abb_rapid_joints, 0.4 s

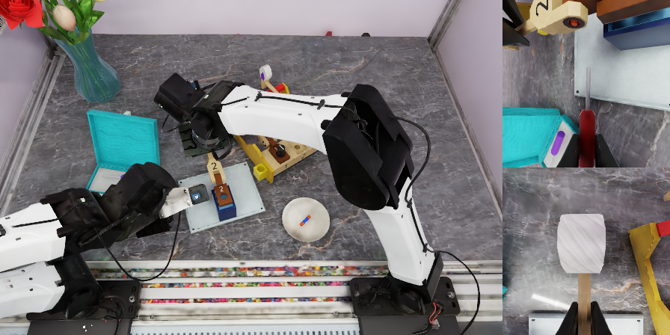R joints 56 125 100 -43 16 34, 324 89 73, 42 14 -90, 31 -95 0, 10. L joints -51 51 22 -27 -22 33, 187 166 70, 60 -17 -79, -80 -25 -55, 13. Camera -120 2 709, 51 -2 -86, -1 -100 1
T_ROB_R: MoveAbsJ [55.7,124.9,100.3,-43.5,15.7,34.0], vmax, fine, tool0;
T_ROB_R: g_MoveTo 9.6;
T_ROB_L: MoveAbsJ [-51.3,51.2,21.9,-27.2,-21.9,33.3], vmax, fine, tool0;
T_ROB_L: g_MoveTo 13.0;

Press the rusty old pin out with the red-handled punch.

T_ROB_R: MoveAbsJ [55.6,125.5,100.1,-42.0,16.0,34.3], vmax, fine, tool0;
T_ROB_R: g_MoveTo 0.0;
T_ROB_L: MoveAbsJ [-52.5,53.3,22.6,-25.9,-22.9,32.6], vmax, fine, tool0;
T_ROB_L: g_MoveTo 0.0;
